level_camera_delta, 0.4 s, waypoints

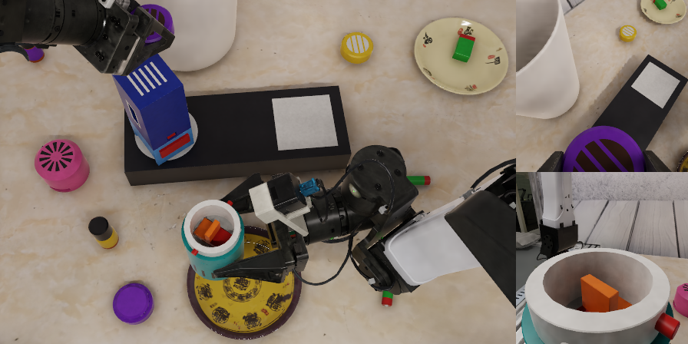R -33 592 185, -96 0 -26, -26 -1 96, 66. L -114 480 395, 52 70 49, 70 -2 -72, 51. Camera 745, 2 91 42, 100 -2 0

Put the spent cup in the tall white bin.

R516505495498499499459 L498477569509478496459
